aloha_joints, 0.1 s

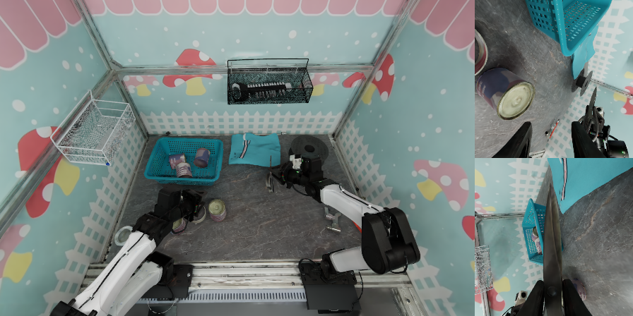R joints 15 82 45 5 -34 69, 364 -117 175, 55 70 -45, -25 -37 -89, 16. L joints -21 44 30 -24 15 -89, 240 167 170, 63 -51 -59, 56 -23 80, 42. Camera -118 42 881, 62 -1 -79, -1 -100 1
[-0.368, 0.766, 0.530, -0.410, 0.254, -1.545, 0.45, 0.261, 1.436, 0.788, 0.085, -0.590, 1.199, 0.17]

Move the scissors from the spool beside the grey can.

[-0.381, 0.693, 0.454, -0.267, 0.286, -1.569, 0.45, 0.335, 1.403, 0.736, 0.326, -0.680, 1.347, 0.00]
